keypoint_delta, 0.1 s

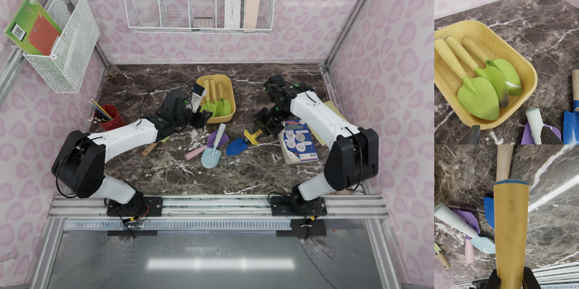R 147 742 427, -36 93 -1, 67 25 -70, 20. L -53 727 519, 57 56 61, 78 -11 -62, 51. Camera 877, -1 89 46, 100 1 0

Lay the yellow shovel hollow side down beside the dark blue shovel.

R501488498464475466434467491 L495506473535461471552451503
